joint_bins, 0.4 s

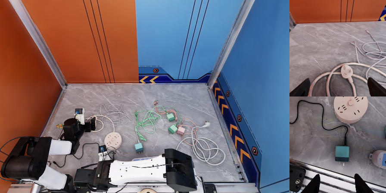R joints 89 113 92 -58 25 70, 80 111 111, 43 16 -89, 28 -96 -3, 57. L joints -1 90 20 45 0 1, 380 295 81, 92 -2 -40, -2 -100 -1, 94. Camera -124 -61 875, 65 0 -76, 0 -100 0

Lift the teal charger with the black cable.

129 131 116 144 128 129 154 128 128 128 128 128 128 255
